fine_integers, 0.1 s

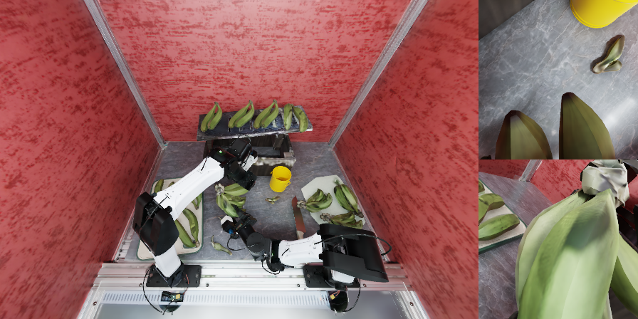R 206 80 149, 84 54 -10, 49 -66 57, 35. L 330 26 188, 24 -36 -90, -63 -77 14, 72. Camera -51 59 797, 63 -1 -77, 0 -100 1
20589,8003,14926,19208,12812,20911,3509,32976,2600,18798,26713,-9078,5084,7208

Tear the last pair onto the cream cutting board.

20547,8089,14898,19204,12862,20933,2444,32819,2291,17503,26759,-9121,4563,5763
